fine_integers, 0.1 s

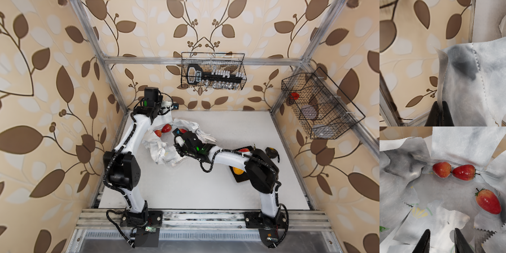R 357 143 129, 57 60 -56, 74 -68 2, 27. L 528 244 292, 85 -1 -52, -52 6 -85, 2. Camera -122 69 890, 62 0 -78, 1 -100 0
35750,14250,12874,-22782,-10133,-12204,2680,52837,24362,29205,-15421,16446,-8721,174

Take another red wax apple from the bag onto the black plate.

34059,12359,11753,-23524,-10223,-11207,2667,52646,23990,28827,-15296,16819,-8663,0
